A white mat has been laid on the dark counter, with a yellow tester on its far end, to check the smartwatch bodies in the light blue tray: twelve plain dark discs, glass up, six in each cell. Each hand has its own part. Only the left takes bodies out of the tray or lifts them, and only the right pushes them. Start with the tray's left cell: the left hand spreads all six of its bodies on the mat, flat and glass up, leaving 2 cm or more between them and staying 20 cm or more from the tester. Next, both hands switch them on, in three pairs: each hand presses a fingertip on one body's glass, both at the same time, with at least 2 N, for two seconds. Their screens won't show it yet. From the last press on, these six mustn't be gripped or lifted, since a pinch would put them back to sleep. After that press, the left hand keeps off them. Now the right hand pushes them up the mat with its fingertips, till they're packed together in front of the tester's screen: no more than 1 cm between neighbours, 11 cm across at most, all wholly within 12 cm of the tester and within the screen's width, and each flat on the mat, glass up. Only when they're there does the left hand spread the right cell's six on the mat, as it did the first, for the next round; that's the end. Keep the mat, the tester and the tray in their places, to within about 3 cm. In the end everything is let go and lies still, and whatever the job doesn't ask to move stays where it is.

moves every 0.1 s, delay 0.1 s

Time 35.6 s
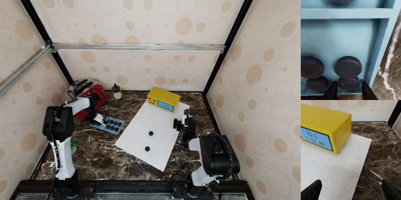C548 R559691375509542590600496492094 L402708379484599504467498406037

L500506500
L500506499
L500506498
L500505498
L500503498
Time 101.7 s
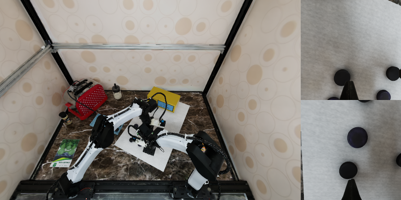C548 R501705329489597521531483593000 L506701355531593479479485403000

R493495506503500504500 L496507506
R494493506503500504500 L498501507
R495492506503500503500 L497500507
R495492505502500503500 L496500506
R496492504 L496500506
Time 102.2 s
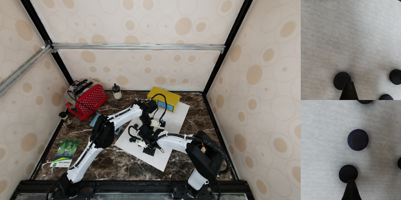C548 R501706330487597523531482593000 L506703355531593479481485403000

R497493503 L496501505
R497493503 L497500505
R497493503 L498500504
R497493503 L499500502
R497494503
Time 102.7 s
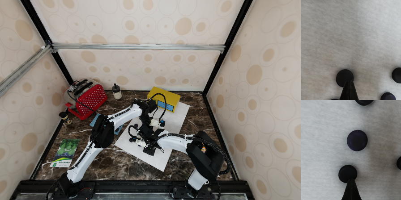C548 R500706330486596523531482593000 L505703357530593481482486403000

R497496502
R498497502
R498498502
R498498501
hold
